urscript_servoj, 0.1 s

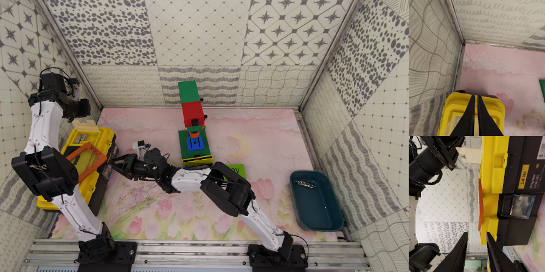R joints 61 133 91 43 -21 89, 262 297 193, 15 99 0, 0 0 -100, 33. L joints 19 114 116 -57 6 9, 485 461 244, 59 8 -80, 14 -99 0, 6. Camera -120 -50 883, 60 2 -80, 2 -100 0
servoj([1.0668, 2.3281, 1.5799, 0.7520, -0.3606, 1.5534]) # right
rq_move(165) # right
servoj([0.3380, 1.9845, 2.0287, -0.9898, 0.1005, 0.1649]) # left
rq_move(239) # left

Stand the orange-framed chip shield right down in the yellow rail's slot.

servoj([1.0839, 2.3758, 1.6314, 0.7491, -0.3175, 1.5535]) # right
rq_move(163) # right
servoj([0.3377, 1.9705, 2.0235, -0.9757, 0.1062, 0.1651]) # left
rq_move(241) # left
